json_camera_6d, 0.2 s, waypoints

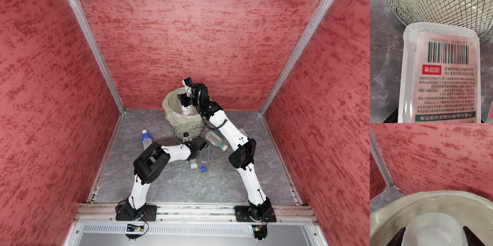R -10 -168 872, -53 -44 72, 83 -42 36, 55. L 31 173 985, -5 4 100, 96 -27 6, 58. Camera 903, 1 -63 -77
{"right": {"position": [-0.010, -0.168, 0.872], "rotation": [-0.147, -0.795, -0.589, 0.832, -0.421, 0.361], "gripper": 0.055}, "left": {"position": [0.031, 0.173, 0.985], "rotation": [-0.268, -0.963, 0.031, 0.962, -0.266, 0.056], "gripper": 0.058}}

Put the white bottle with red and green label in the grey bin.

{"right": {"position": [-0.015, -0.152, 0.902], "rotation": [-0.180, -0.820, -0.543, 0.832, -0.421, 0.360], "gripper": 0.054}, "left": {"position": [0.027, 0.179, 0.987], "rotation": [-0.257, -0.965, 0.048, 0.965, -0.254, 0.063], "gripper": 0.018}}
